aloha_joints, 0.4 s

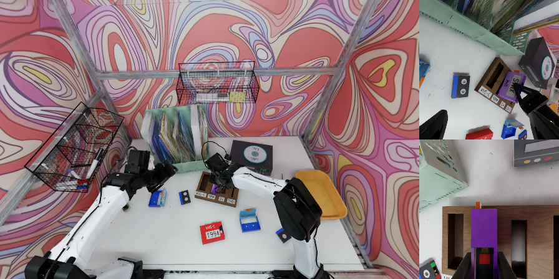R joints 42 115 85 -33 13 57, 387 -7 81, 49 14 -86, -24 -93 -29, 22. L joints -10 72 62 -41 15 -46, 327 202 206, 55 -36 -75, 33 -73 60, 89. Camera -89 3 843, 70 3 -71, 1 -100 -3
[-0.173, 1.261, 1.089, -0.723, 0.265, -0.809, 0.99, 0.729, 2.006, 1.478, -0.567, 0.227, 0.996, 0.24]

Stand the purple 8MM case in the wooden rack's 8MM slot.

[-0.173, 1.261, 1.089, -0.723, 0.265, -0.809, 1.00, 0.728, 2.015, 1.480, -0.561, 0.226, 0.994, 0.00]
